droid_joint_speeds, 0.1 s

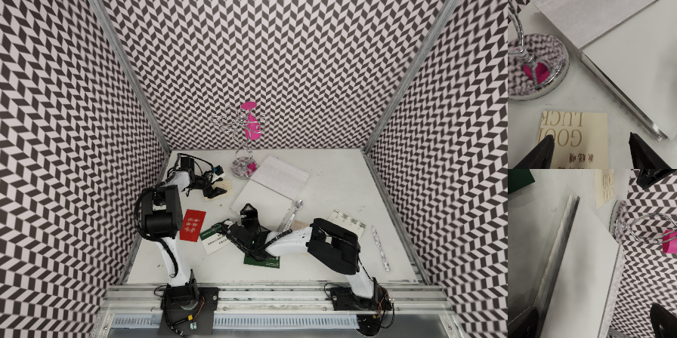R joints 69 122 71 4 55 -50, 297 94 64, 90 7 -42, 42 5 91, 93. L joints 6 116 80 -34 50 70, 442 224 78, 29 -74 -61, -94 -33 -6, 67. Camera -108 61 881, 63 1 -78, 0 -100 -1

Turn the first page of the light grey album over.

[-0.05, -0.02, -0.04, 0.05, -0.02, -0.04, 0.00, 0.00, 0.00, 0.00, 0.00, 0.00, 0.00, 0.27]
